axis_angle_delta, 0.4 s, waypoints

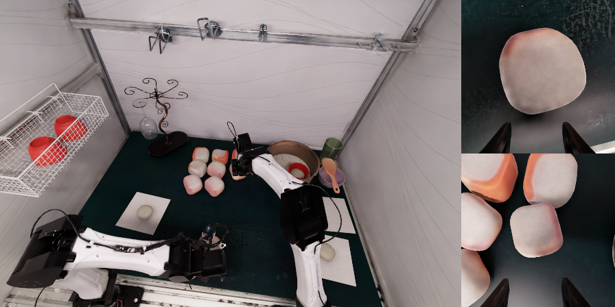R 489 -71 102, 49 13 -86, 23 -97 -1, 50. L 123 32 51, 38 -9 -92, -27 -96 -1, 51. Camera -91 -58 804, 69 4 -72, 10 -99 4

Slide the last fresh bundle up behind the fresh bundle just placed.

right position: -1.1 -1.9 5.0; rotation: -0.51 0.86 0.00 2.6; gripper: 5.0
left position: 2.0 -1.2 -1.6; rotation: -0.94 -0.31 -0.10 1.5; gripper: 5.0
